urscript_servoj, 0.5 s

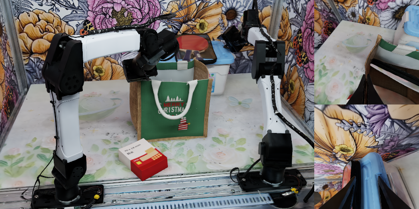R joints -10 145 141 -26 -32 45, 678 -327 208, 82 39 -41, -12 -59 -80, 48. L joints -54 95 90 -69 -46 -65, 297 95 236, 70 25 -67, 31 -95 -2, 6. Camera -721 130 717, 86 -10 -50, -11 -99 0
servoj([-0.1779, 2.5262, 2.4641, -0.4560, -0.5544, 0.7791]) # right
rq_move(126) # right
servoj([-0.9459, 1.6509, 1.5720, -1.1985, -0.7990, -1.1407]) # left
rq_move(239) # left

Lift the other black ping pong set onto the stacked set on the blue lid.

servoj([-0.1480, 2.3301, 2.2536, -0.4973, -0.6651, 0.5444]) # right
rq_move(255) # left
